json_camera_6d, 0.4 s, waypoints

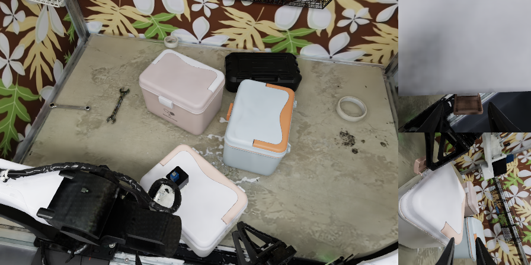R 78 188 540, -55 -61 57, 24 -77 -60, 30. L -81 175 586, 27 24 93, 71 60 -36, 56. Camera 755, 0 -53 -85
{"right": {"position": [0.078, 0.188, 0.540], "rotation": [-0.801, 0.193, -0.567, 0.237, -0.768, -0.595], "gripper": 0.030}, "left": {"position": [-0.081, 0.175, 0.586], "rotation": [0.644, -0.765, 0.004, 0.714, 0.599, -0.362], "gripper": 0.056}}

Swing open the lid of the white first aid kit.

{"right": {"position": [0.078, 0.188, 0.540], "rotation": [-0.801, 0.193, -0.567, 0.237, -0.768, -0.595], "gripper": 0.030}, "left": {"position": [-0.084, 0.177, 0.606], "rotation": [0.651, -0.755, 0.078, 0.726, 0.591, -0.351], "gripper": 0.046}}
